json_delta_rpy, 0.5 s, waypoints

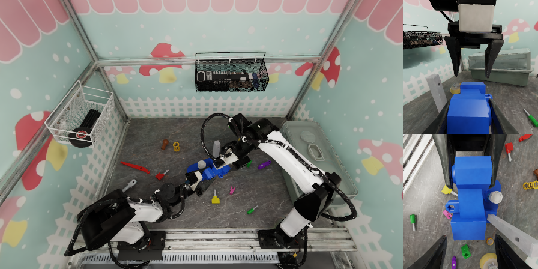R 252 -65 236, 0 38 -92, 83 51 21, 61. L 211 10 214, 51 -84 17, -83 -53 -16, 43. Camera -115 47 883, 63 -1 -78, -1 -100 0

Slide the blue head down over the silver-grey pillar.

{"right": {"position": {"x": -47.3, "y": -71.3, "z": 21.6}, "rotation": {"roll": 13.0, "pitch": -13.3, "yaw": -14.7}}, "left": {"position": {"x": 41.9, "y": 7.9, "z": 32.7}, "rotation": {"roll": -20.0, "pitch": 25.7, "yaw": -3.1}, "grip": 0.31}}
